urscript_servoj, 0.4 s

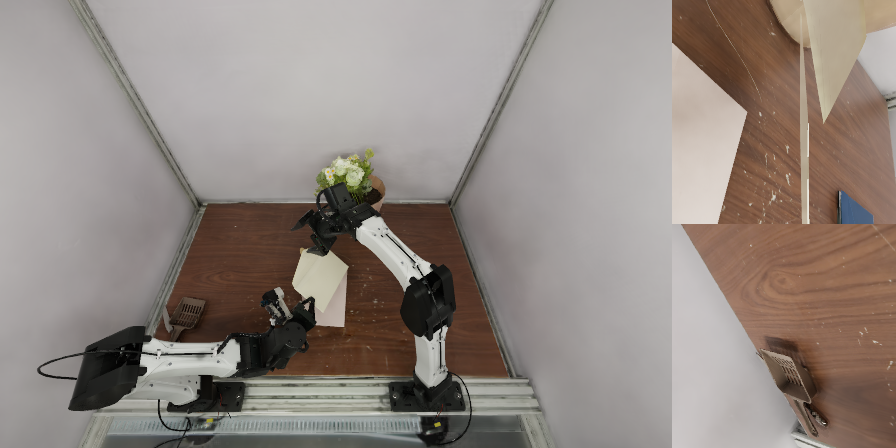R joints 31 113 108 -43 -34 79, 379 45 239, 12 74 -66, -47 -54 -70, 79. L joints -74 76 31 17 -49 -83, 214 17 162, 88 -35 -32, 8 -55 83, 1. Camera -107 -60 903, 63 0 -77, 0 -100 -1
servoj([0.5483, 1.9653, 1.8890, -0.7576, -0.5944, 1.3766]) # right
rq_move(33) # right
servoj([-1.2976, 1.3259, 0.5415, 0.3016, -0.8561, -1.4425]) # left
rq_move(252) # left

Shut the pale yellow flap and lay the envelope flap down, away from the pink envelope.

servoj([0.6358, 2.2616, 2.3958, -1.3786, -0.3432, 1.2118]) # right
rq_move(31) # right
rq_move(255) # left
